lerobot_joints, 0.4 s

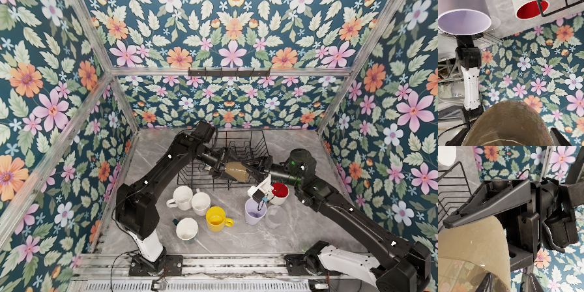R joints 33 63 52 -1 -34 -102, 259 -33 324, 39 90 -19, -1 21 98, 30. L joints -27 99 94 -59 61 -107, 267 -3 279, -22 -86 -45, 92 -34 20, 68. Camera -122 65 899, 63 -1 -77, 0 -100 0
{"right_j1.pos": 32.6, "right_j2.pos": 63.1, "right_j3.pos": 52.5, "right_j4.pos": -1.2, "right_j5.pos": -33.5, "right_j6.pos": -102.1, "right_grip.pos": 31, "left_j1.pos": -27.3, "left_j2.pos": 99.0, "left_j3.pos": 94.0, "left_j4.pos": -58.5, "left_j5.pos": 60.6, "left_j6.pos": -106.5, "left_grip.pos": 71}

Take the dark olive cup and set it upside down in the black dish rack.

{"right_j1.pos": 26.7, "right_j2.pos": 56.5, "right_j3.pos": 51.4, "right_j4.pos": -7.7, "right_j5.pos": -40.3, "right_j6.pos": -103.6, "right_grip.pos": 32, "left_j1.pos": -25.4, "left_j2.pos": 99.9, "left_j3.pos": 94.8, "left_j4.pos": -61.7, "left_j5.pos": 62.7, "left_j6.pos": -102.5, "left_grip.pos": 29}
